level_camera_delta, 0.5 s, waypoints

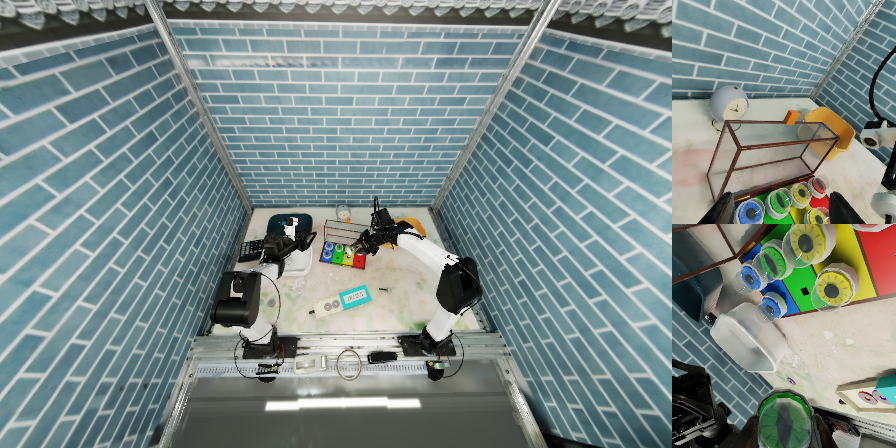R 88 723 455, -68 72 10, 53 59 -61, 30. L -107 694 516, 73 9 68, 63 -47 -62, 55. Camera 891, 1 77 63, 100 -1 0

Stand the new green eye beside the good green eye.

R474517518527492455489 L496503506497498500501
